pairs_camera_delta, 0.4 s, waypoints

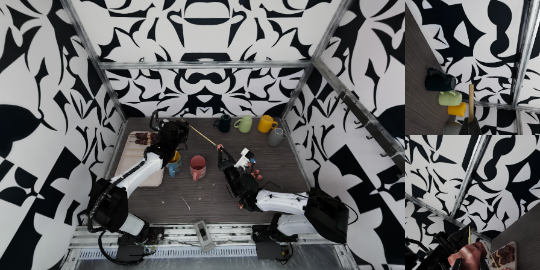R 84 67 751, -34 -84 42, 36 29 89, 17. L -77 -56 848, 32 -56 77, 19 -76 -63, 3. Camera 909, 1 -62 -78

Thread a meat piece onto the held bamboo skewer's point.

R: position x=+0 y=+0 z=+0 rotation rx=+0.0 ry=+0.1 rz=-0.1 grip=-3 | L: position x=+28 y=+10 z=-9 rotation rx=+0.0 ry=+2.3 rz=+2.9 grip=-3
